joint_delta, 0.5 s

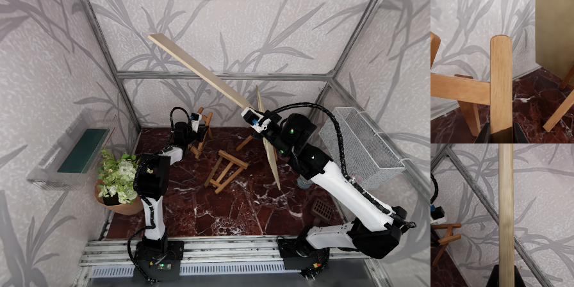R joints 43 76 86 -8 13 -49, 335 -48 486, 87 50 4, 30 -59 75, 8. L joints -11 116 74 33 29 -3, 548 118 203, 75 -64 -14, -63 -77 13, 18. Camera -144 94 876, 65 -3 -76, -2 -100 2

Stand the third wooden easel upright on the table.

R500500500500500500492 L515472457481517511482
